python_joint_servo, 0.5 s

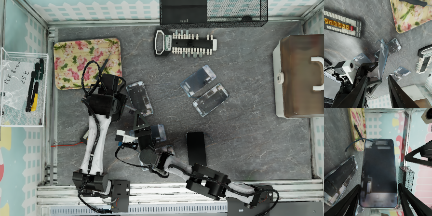R joints 71 135 76 57 53 -87, 314 173 116, 96 28 -2, 2 -1 100, 76. L joints -8 103 104 -87 8 -79, 333 240 196, 4 -14 -99, 95 -30 8, 43. Camera 218 79 1457, 9 0 -100, 3 -100 0
right.servo_j([1.236, 2.358, 1.320, 1.000, 0.933, -1.520])
right.gripper.move(0.076)
left.servo_j([-0.132, 1.792, 1.809, -1.521, 0.137, -1.381])
left.gripper.move(0.043)

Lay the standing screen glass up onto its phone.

right.servo_j([1.252, 2.392, 1.299, 1.184, 0.900, -1.683])
right.gripper.move(0.036)
left.servo_j([-0.212, 1.751, 1.694, -1.403, 0.127, -1.452])
left.gripper.move(0.044)
